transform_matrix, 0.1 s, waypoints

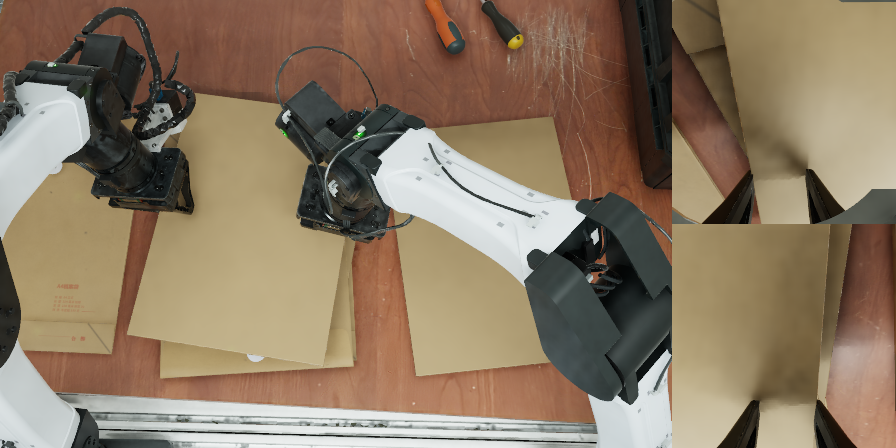R 293 25 62, 4 20 -98, -17 -96 -20, 40. L 313 227 63, -8 -25 -97, -14 -96 26, 40. Camera -1 -1 878, 34 3 -94, 2 -100 -2
right matrix: 0.984 -0.174 0.041 0.293 -0.179 -0.963 0.200 0.025 0.004 -0.204 -0.979 0.062; gripper: 0.040
left matrix: 0.987 -0.142 -0.081 0.313 -0.158 -0.956 -0.248 0.227 -0.042 0.258 -0.965 0.063; gripper: 0.040

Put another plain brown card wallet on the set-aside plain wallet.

right matrix: 0.991 -0.112 0.076 0.297 -0.132 -0.918 0.373 0.057 0.028 -0.380 -0.925 0.109
left matrix: 0.985 -0.156 -0.071 0.312 -0.171 -0.922 -0.348 0.210 -0.011 0.355 -0.935 0.088
